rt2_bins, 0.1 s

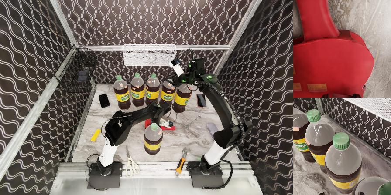R 430 -84 378, 57 65 -50, 73 -68 -6, 35. L 252 -8 72, 2 -2 -100, -100 10 -2, 25. Camera -124 57 884, 62 -1 -78, -1 -100 0

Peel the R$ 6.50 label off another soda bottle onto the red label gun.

0 118 120 119 136 131 112 163 128 128 128 128 128 128 156
